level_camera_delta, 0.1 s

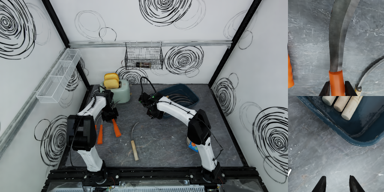R 87 762 471, 18 94 29, 93 -7 -35, 33. L -210 787 442, 11 99 -2, 93 -10 36, 20. Camera 883, 0 76 65, 100 0 0

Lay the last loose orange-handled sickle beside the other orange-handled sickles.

R472496466497486501501 L467495488501516500480
